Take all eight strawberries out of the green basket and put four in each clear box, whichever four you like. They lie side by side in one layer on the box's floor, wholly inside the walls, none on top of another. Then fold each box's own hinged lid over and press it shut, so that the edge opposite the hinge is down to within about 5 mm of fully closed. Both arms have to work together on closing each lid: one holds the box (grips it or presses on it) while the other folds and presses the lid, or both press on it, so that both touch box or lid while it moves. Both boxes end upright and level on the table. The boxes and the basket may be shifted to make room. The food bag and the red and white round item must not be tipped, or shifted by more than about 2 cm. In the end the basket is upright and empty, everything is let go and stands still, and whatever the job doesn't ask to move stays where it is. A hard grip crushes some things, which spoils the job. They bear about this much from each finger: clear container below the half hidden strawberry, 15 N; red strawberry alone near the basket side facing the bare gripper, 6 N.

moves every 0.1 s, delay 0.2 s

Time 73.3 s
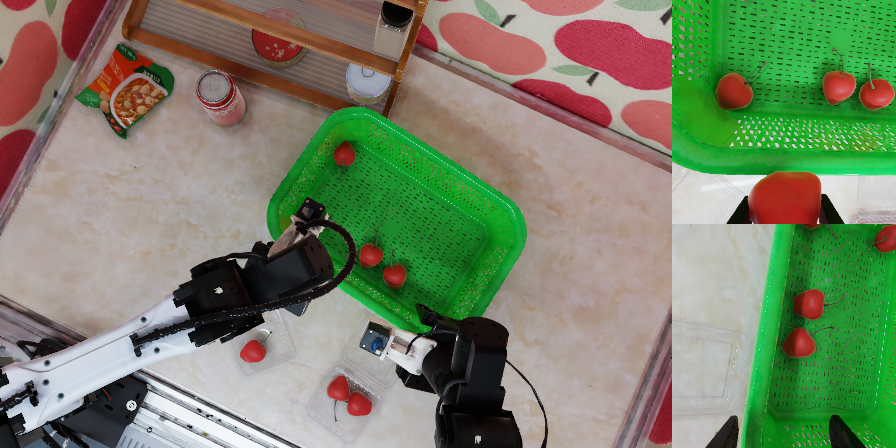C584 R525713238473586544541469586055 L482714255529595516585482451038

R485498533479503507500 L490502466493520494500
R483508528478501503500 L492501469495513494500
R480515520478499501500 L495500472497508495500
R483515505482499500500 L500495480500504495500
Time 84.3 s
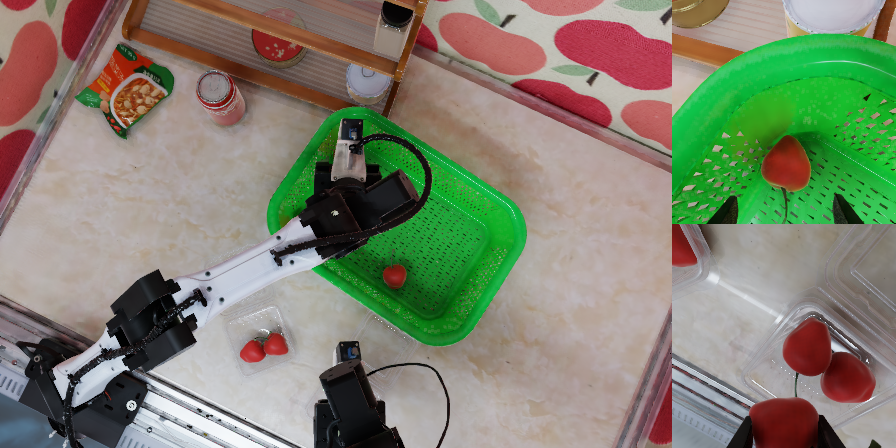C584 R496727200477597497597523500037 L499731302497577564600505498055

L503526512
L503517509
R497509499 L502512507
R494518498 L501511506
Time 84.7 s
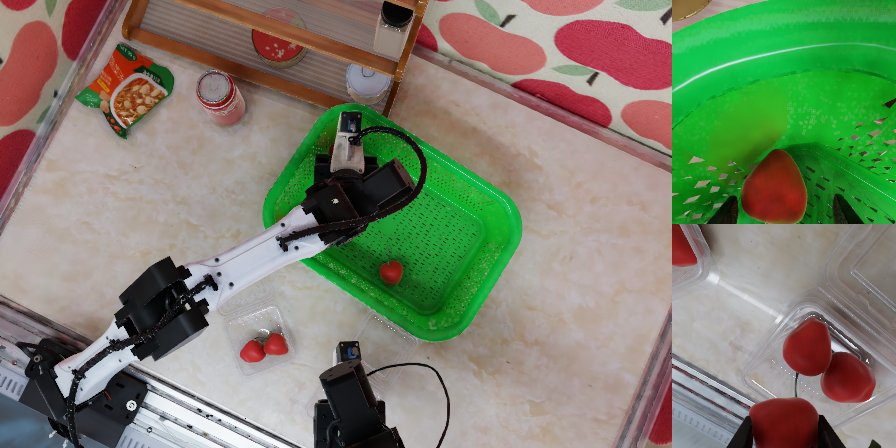C584 R496727200477597497597523500037 L499737306497577563600507497055

R492524497 L501512505
R493529494 L501513504
R495530495497501499500 L500513503499500501480
R496530496 L499509501499500501480
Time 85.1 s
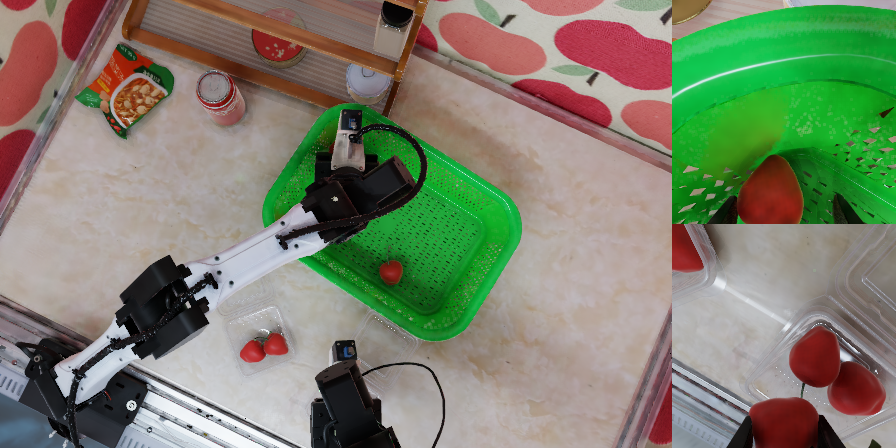C584 R494729200476597499597524501037 L499738307497577564600506497055

R496527496 L499504501499500500488
R497525496
R498519495 L502490490500501499500
R500515495 L502480481500501497500
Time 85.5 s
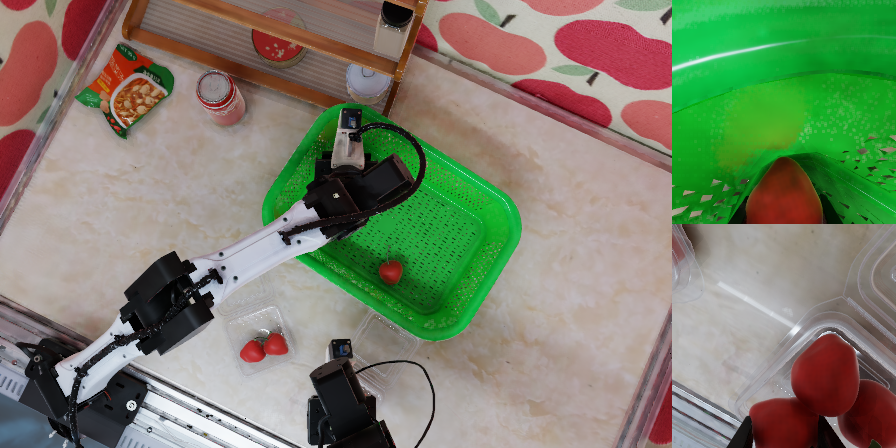C584 R493736200477597498597523500037 L499740307496578563600507497037

R501512494498500499507 L501469472501503493500
R501511493497500499507 L499459467502504488500
R505498492497500499505 L503450464503505483500
R509485492497500498500 L508442468506505478500
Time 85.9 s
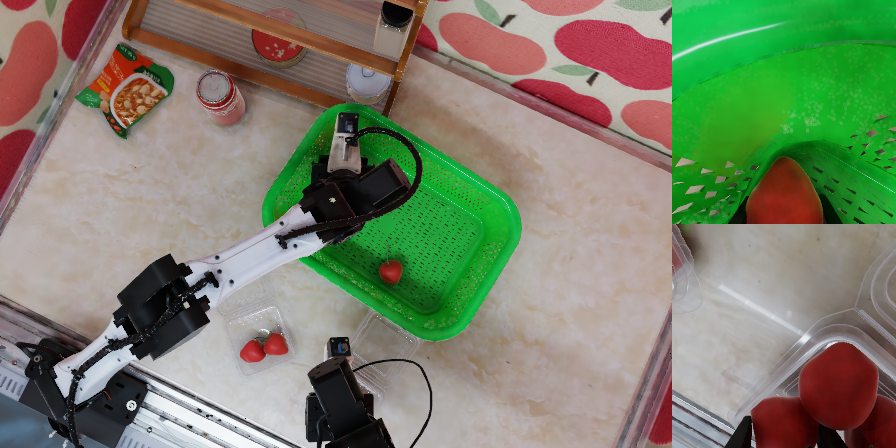C584 R492737201476597499597524500041 L497740304497578562600507496036

R512471495497500499511 L509441470506505477500
R513459500499500499511 L506446469505504478500
R516455507500500500506 L503451467504504479500
R519459506 L500455465503504480500
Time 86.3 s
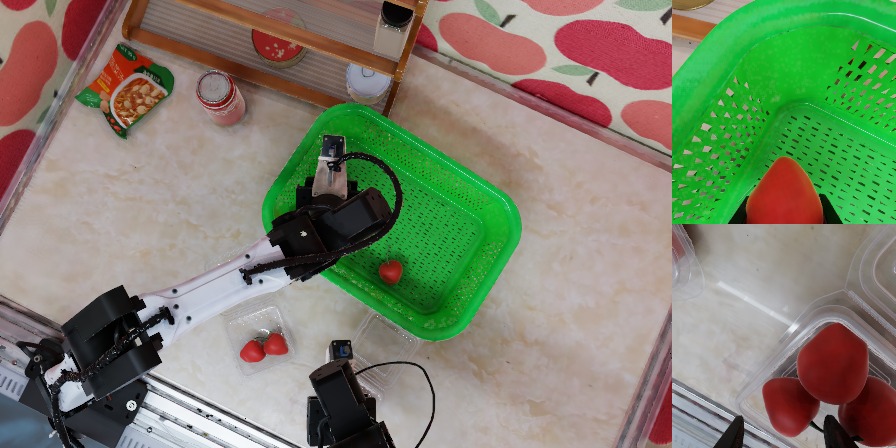C584 R493733200476597498597524500051 L495728293511576564599494490036

R522465508496499498500 L496457464502504482500
R522469510495498498500 L495458464501503483500
R522475516493502498500 L492462462500502485500
R522482519492506497500 L489466460498502486500
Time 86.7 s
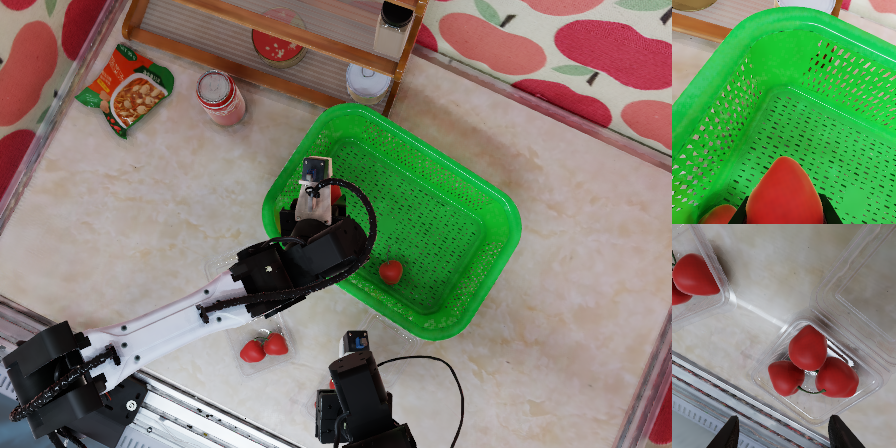C584 R498719206476597502597524498054 L493718283524573564597481485036

R523488523491509496500 L486473458496502489500
R522491525491511496500 L483478457495501491500
R523494528491512496500 L479486457493501494500
R523498529491514495500 L475494455492500497500
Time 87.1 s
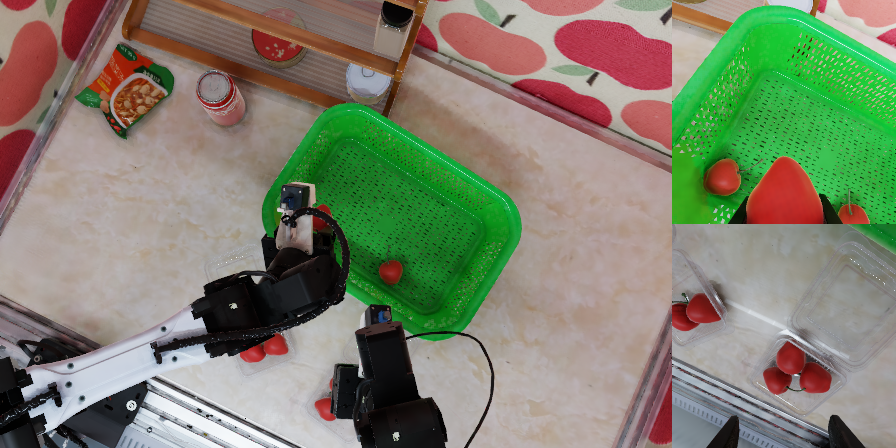C584 R504712216478597501597522490054 L490710272534571562594471482036

R523501530491515495500 L473501455490500500500
R523503530492515495500 L472506456489499502500
R523505531492516495500 L470510457488499504500
R523507531492516495500 L469514457487498505500
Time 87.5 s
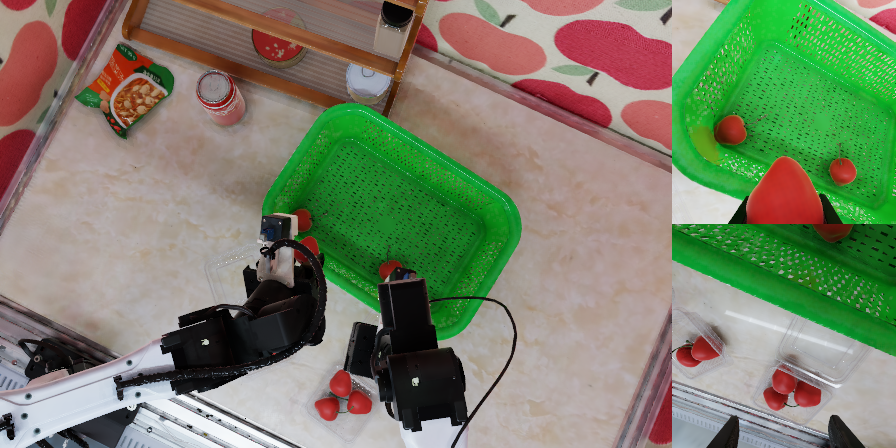C584 R510710228480598499595519476054 L485708260537574556593468482036

R522510531492516495500 L468516457485498507500
R522513530492516495500 L468517457485498508500
R521517529491517495500 L468520458484497510500
R520519526491516496500 L468521460484497511500
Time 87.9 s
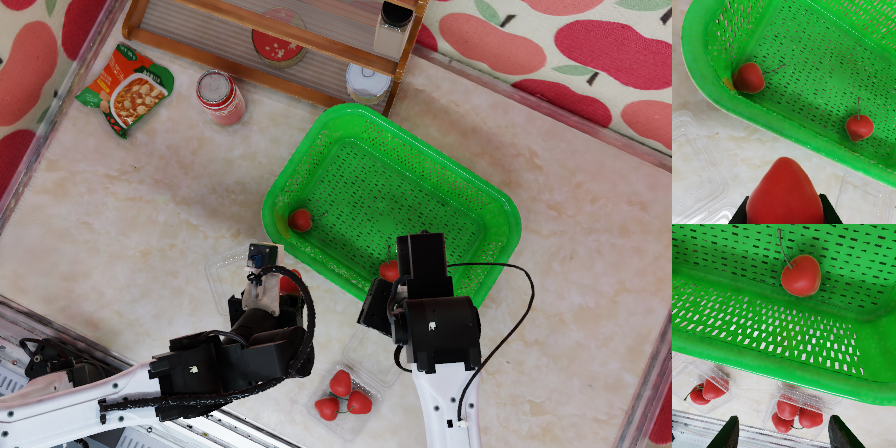C584 R515711242483599499591515462054 L479712248532582547595471485036

R516517515492513496500 L473516470487497508500
R513520507492511496500 L475517476489497508500
R511520503493510497500 L477518479490498508500
R510520506494509497500 L479518479490498508500
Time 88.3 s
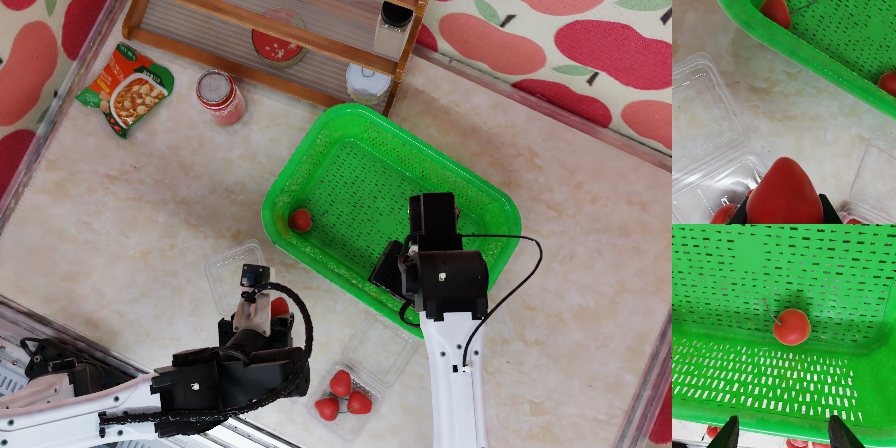C584 R519715252485599497585511449054 L474717238525590536597477490036

R510521507495509497500 L481518481491499508500
R509516505496507497500 L484514485493499507500
R508515502497506497500 L485514488494499507500
R507514502498505498500 L486513490495499506500
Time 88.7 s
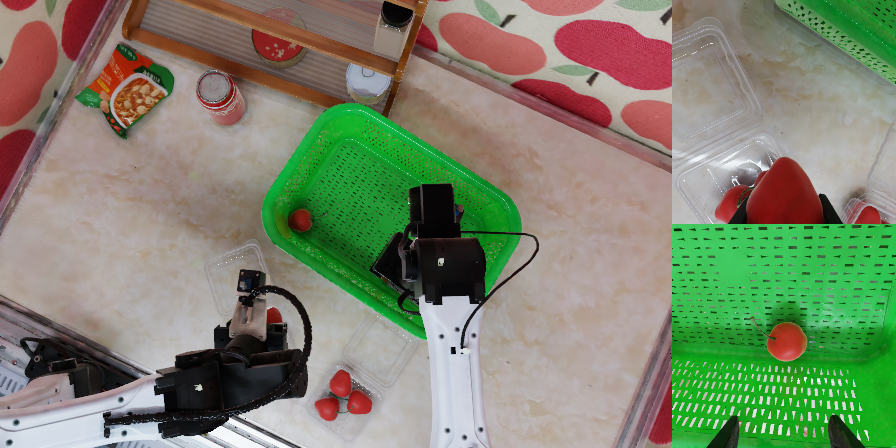C584 R520720254486599495582508443054 L471720234520594529598481492036

R507515501498505498500 L487514491495499506500
R506518499497505498500 L487514491495499506500
R506520498496505497500 L487514492495499506500
R506519498496505497500 L486513492495499506500
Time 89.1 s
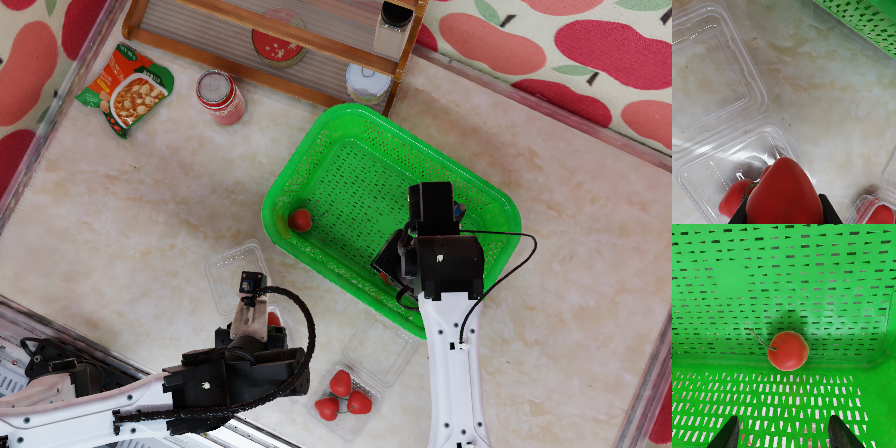C584 R520721255487599496580508440054 L470723232517595525598484493036

R506516498496504498500 L487510493497499505500
R505515497496503498500 L488507494498499504500
R505514496496502498500 L488505495498499504500
R505514495495502498500 L488505496498499504500
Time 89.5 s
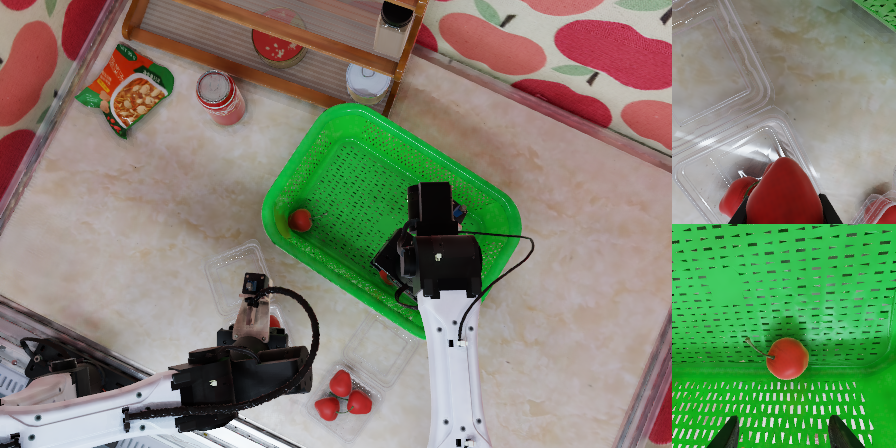C584 R521723255488599496578507437054 L470726231515596522599486493036

R505513495495501498500 L488505496499499504500
R505513495495501498500 L489504497499498503500
R504511495496501499500 L493501497
R504507496497501499500 L497499499
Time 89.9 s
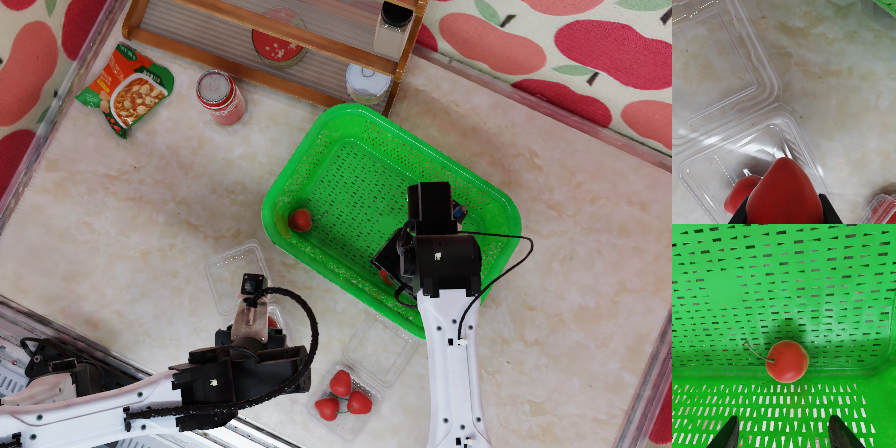C584 R521724255488599496577506437054 L468727230513597521599488493036

R503502497 L499497500
R502500499 L500497500
L501497500
L501497500
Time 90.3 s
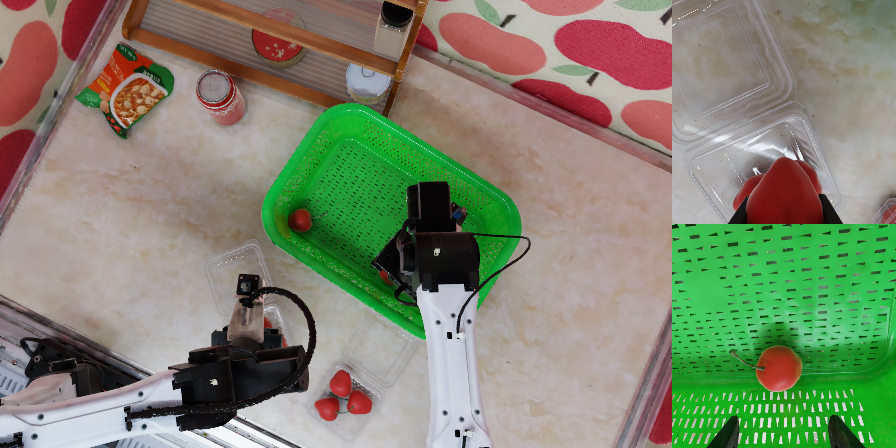C584 R522726255489599493577504436054 L467728230511597520599490495036

L501497500
L501498500
hold
hold
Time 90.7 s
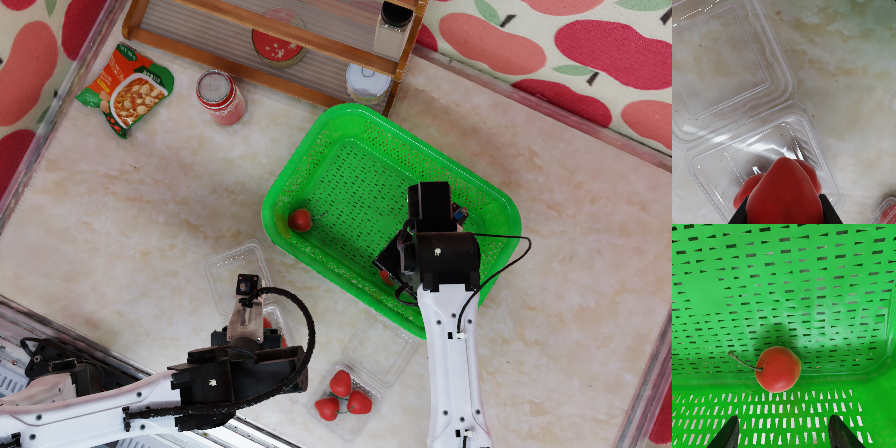C584 R522726255489599493577504436054 L467727230511597520599489495036

hold
R498511501503500501500 L500506502501507502500
R495522503507500503500 L499511503502514503500
R494526506508500503500 L500517504502518504500
R493516516512500503500 L502520504502518503500
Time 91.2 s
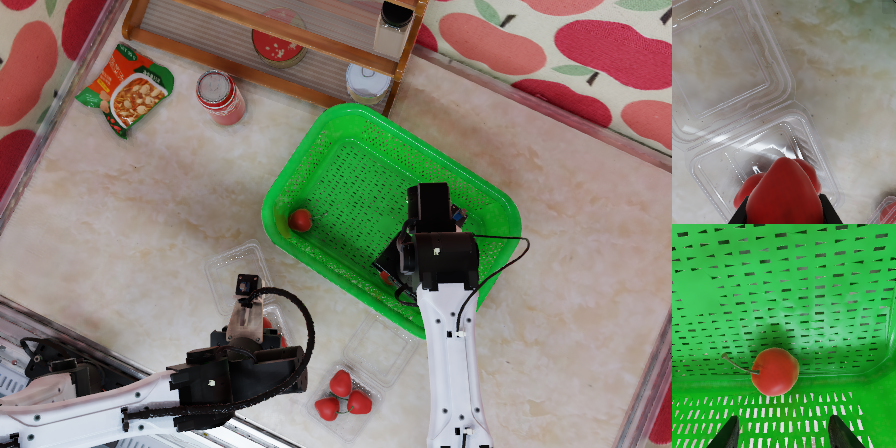C584 R522730253489599490577502436054 L466727230511597520599490493036

R495511518512500501500 L506521506502513502500
R495515514508500500500 L507524506501509501500
R497509509506500499500 L508525506501505501500
R497500512507499500500 L507524506501504500500
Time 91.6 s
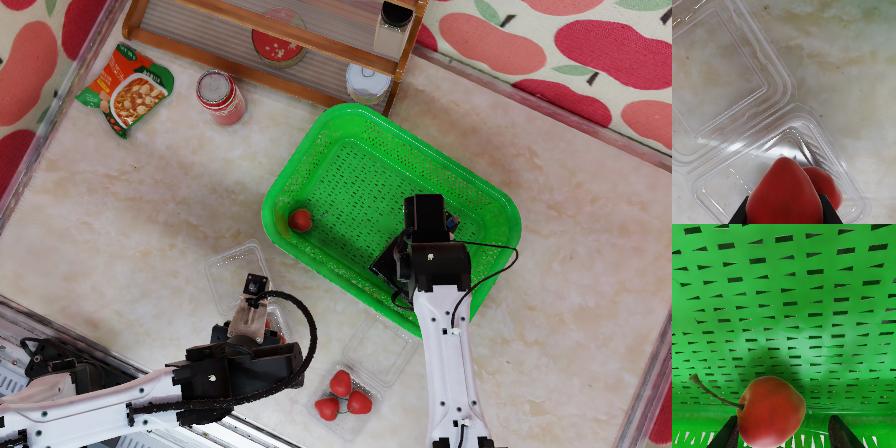C584 R520739253486599494576507436054 L465732231511597520598493480036

R498497511506499500500 L507516505
R497495509505499500500 L506510504
R497495508504499500500 L505506503500502499507
R497495508504499500500 L503506502500501500507
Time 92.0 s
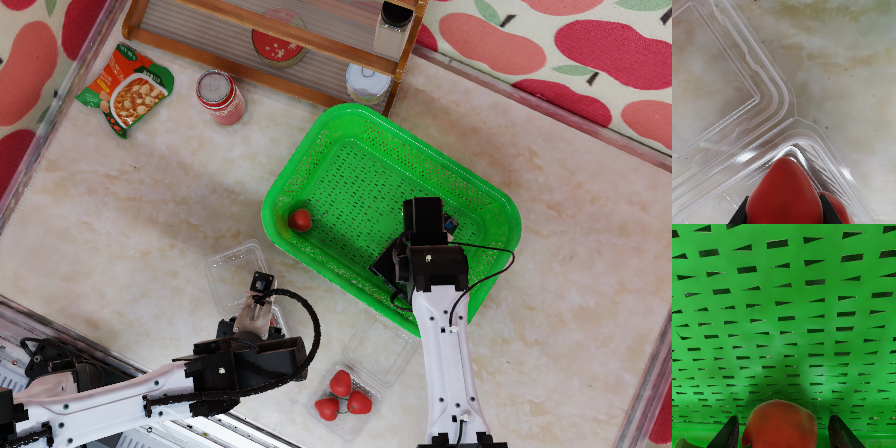C584 R521741253487599496576507435054 L466737232511597520597494477036

R498495507504499500479 L501494499500501501505
R498495506503499500479 L498481495
R498495504502499500489 L500467499500501500513
R498495503 L503456504500501499513
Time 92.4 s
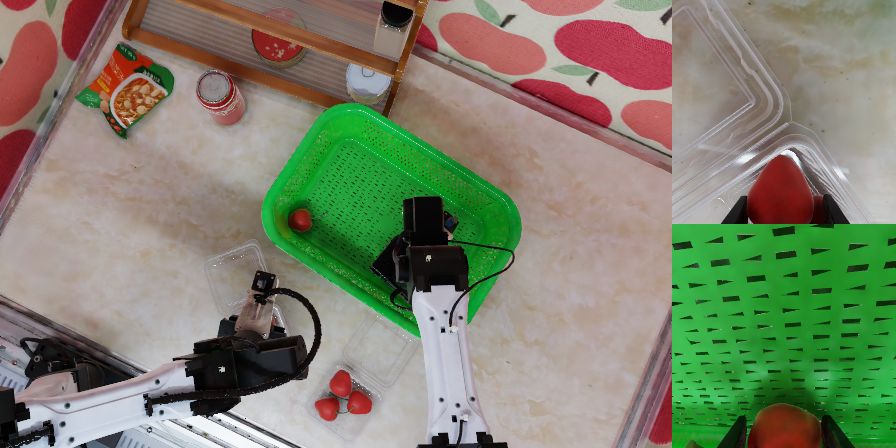C584 R521741254487599497576509435042 L466737232511597520597494477043

R500482503 L508454514501500498507
R502469503 L509459521
R504458500501500500506 L508467529499501503500
R505453495 L508473531498502505500
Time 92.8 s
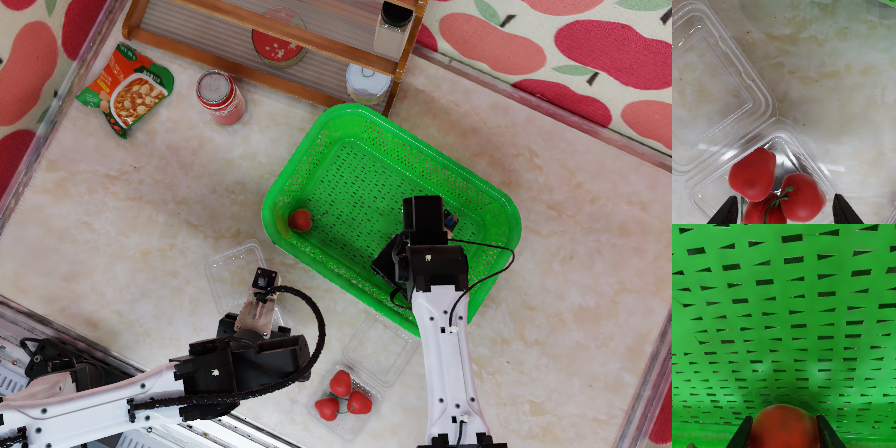C584 R520740255487599499576509436038 L469726234513597521597492477055

R506451489 L509481532497504508500
R506449486 L509485530496505509500
R505450481 L509486531495505509500
R505452476 L510485531494505509500
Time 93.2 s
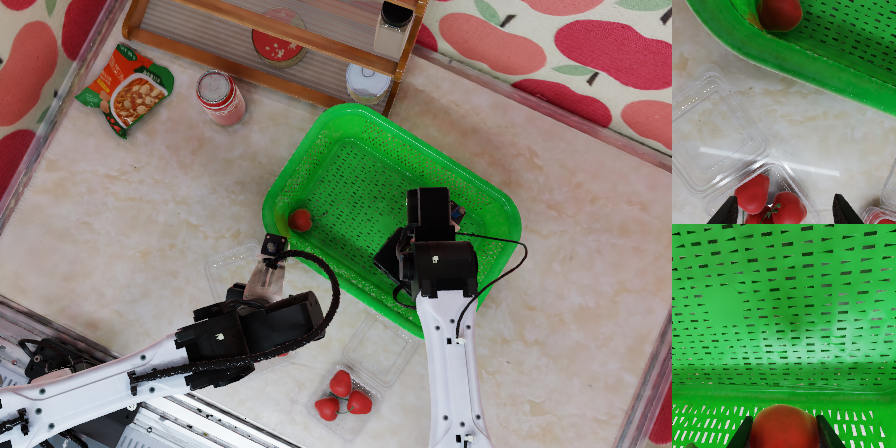C584 R520727257487599501576511436037 L473718246511597520597493478055

R502457469496504499500 L509487531494505509500
R499461464495508498500 L508489531494505510500
R494471458494512497500 L506495530494505510500
R491483453493515497500 L506499531493504510500
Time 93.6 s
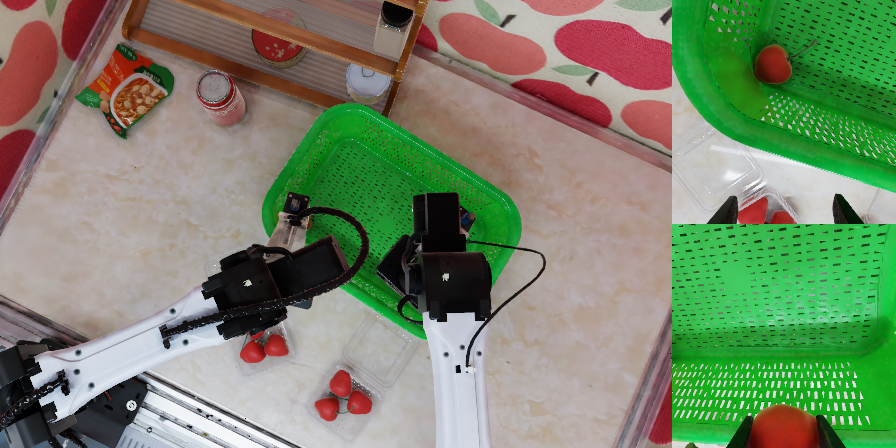C584 R521714253487599501575511435037 L479713258506598517597498476055

R486497450491516497500 L503508529493504510500
R485504454492517497500 L502515527493504510500
R486508459495517496500 L497525520493504510500
R486509462496518496500 L496531514493504510500
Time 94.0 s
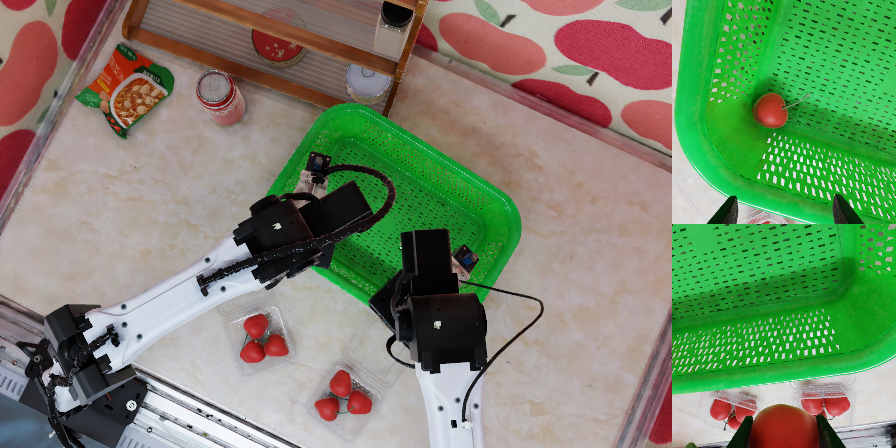C584 R517708239490599497568505426037 L484714271500599513597503475055

R486509463498518496500 L494531507493504509500
R486509465498519496500 L496528503494503507500
R487511464498519495500 L497516500496502504500
R487511465498519495500 L499506499
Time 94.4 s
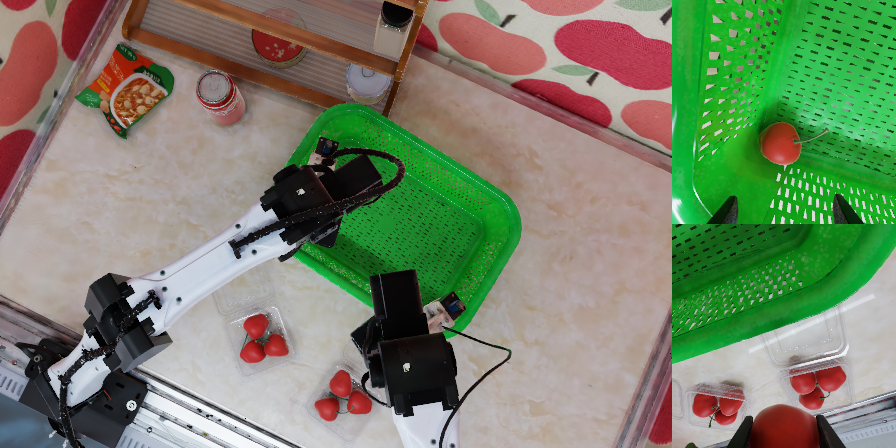C584 R512711225492599493557498418037 L483724277491599507595510472055

R487513464498519495500 L499501499
R487514464498519495500
R488516464498519495500
R489517466498519495500
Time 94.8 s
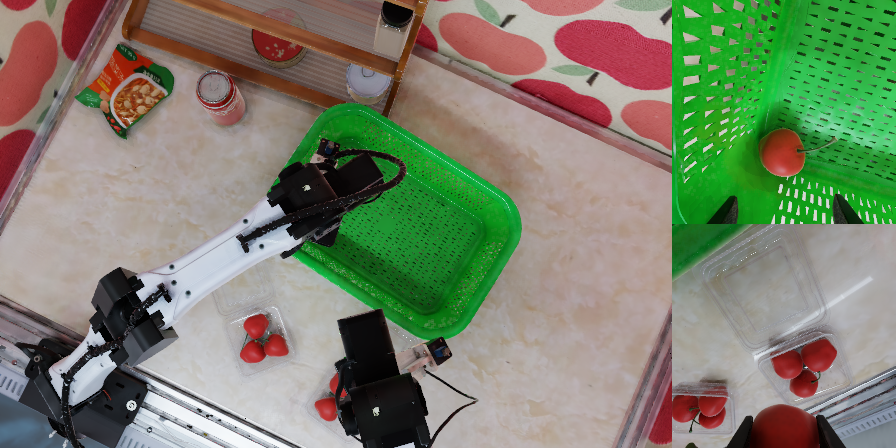C584 R506714213495600491544494411037 L483726277489599505595512471055

R494513477498516496500
R496513482498514496500
R497513485498513496500
R497515482498511496500
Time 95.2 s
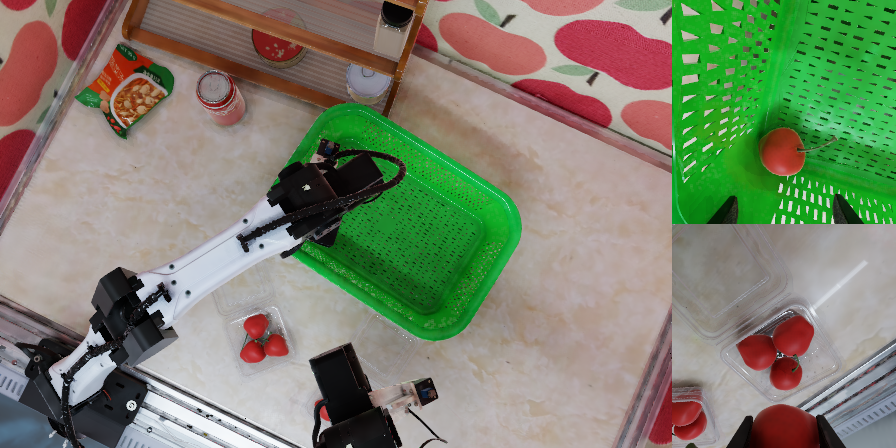C584 R502718203497599490532492406037 L483726277489599505595512470055

R498512483498510496500
R500508488499508497500
R502508491499507497500
R503509492499506497500
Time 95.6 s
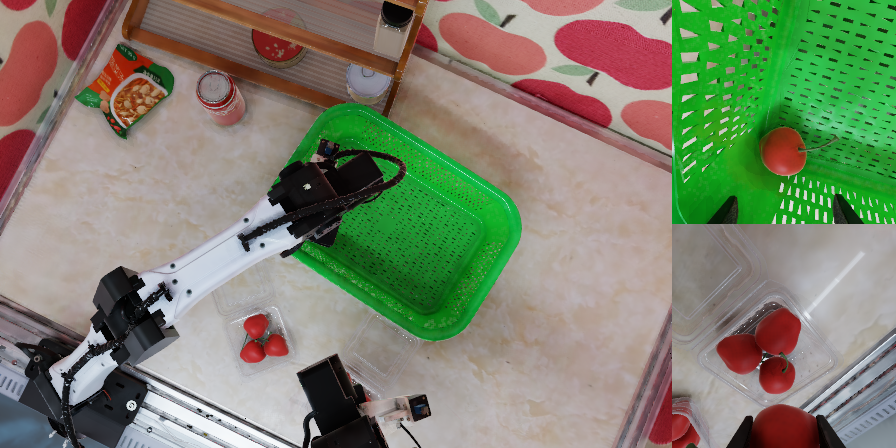C584 R499722199499599489523490403037 L483726277489599504595512470055

R503511492498505497500
R503511492498505497500
R503511492498505497500
R503511491498505497500
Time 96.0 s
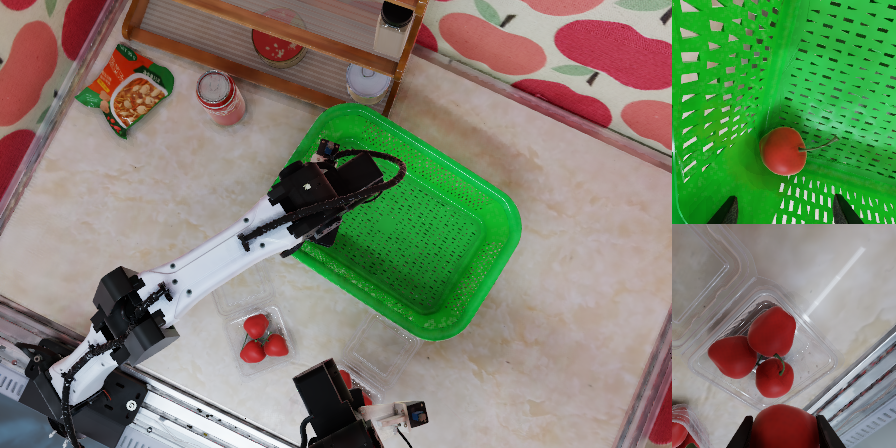C584 R499724198499599489519490402037 L483726277489599504595512470055

R504509492498503497500
R504506494498503497500
R505504495498502497500
R505504494498501497500
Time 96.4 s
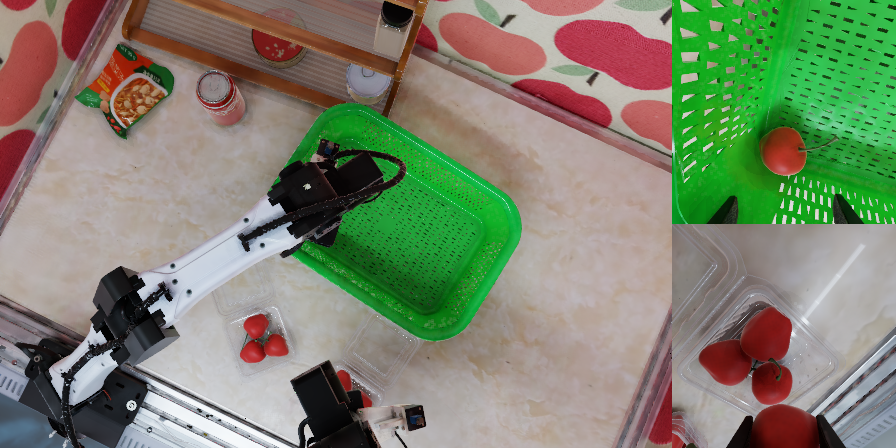C584 R498726197499599489516490402037 L483726277489599504595512470055

R505504494498501497500
R505504494497501497500
R504503494498501498500
R504502495
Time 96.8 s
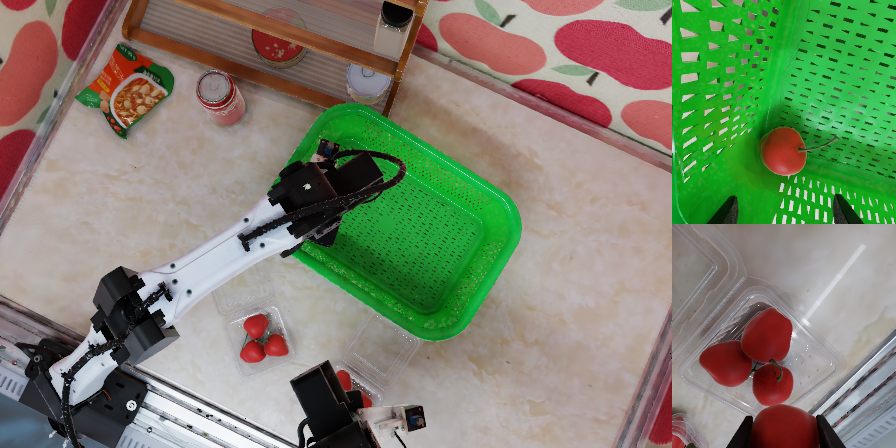C584 R498726197500599490515490402037 L483726277489599504595512470055

R503502496
R502500498
R501500498
hold
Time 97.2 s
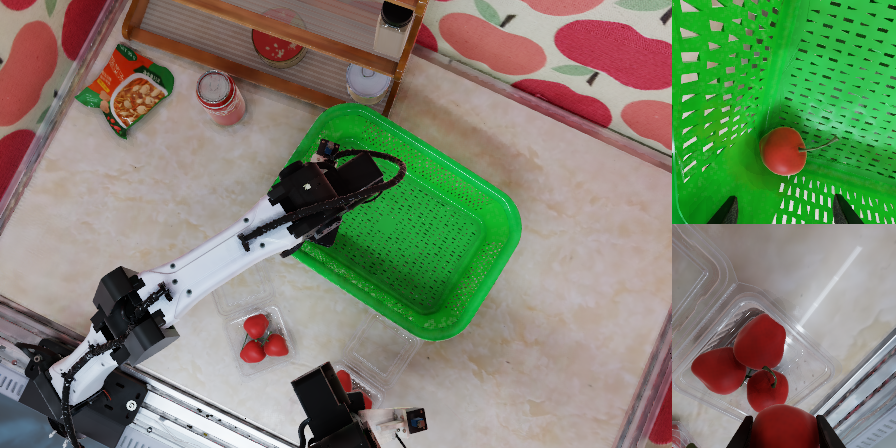C584 R499727196501599489514489402037 L483726277489599504595512470055

R502508498503494501500 L499512501500505500500
R503516498507487502500 L498523502500509500500
R502522500510483503500 L497531502500509500500
R498521506513481504500 L499527504501507499500
R495520511512486504500 L501519506502504497500
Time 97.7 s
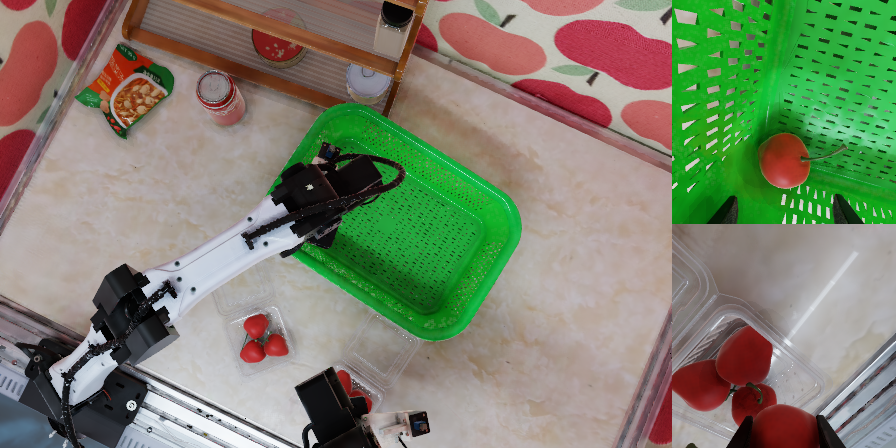C584 R501730193502599488518488402037 L481732276487599503593513466055

R494520512510490504500 L501516506502502497500
R493518512508494504500 L500510504502501497500
R493517510507495503500 L500504503
R493512510506496503500 L500499502
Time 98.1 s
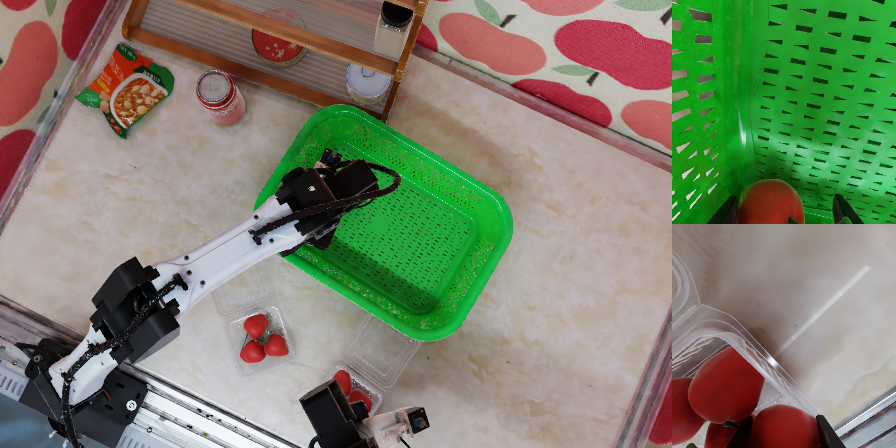C584 R502737192502600494529494405037 L481740277487599503592513462055

R492509510505497503500 L501496501
R492507509503497503514 L500495500
R493506507503497503507 L500496500
R493493507503497503500 L500495500501500499478
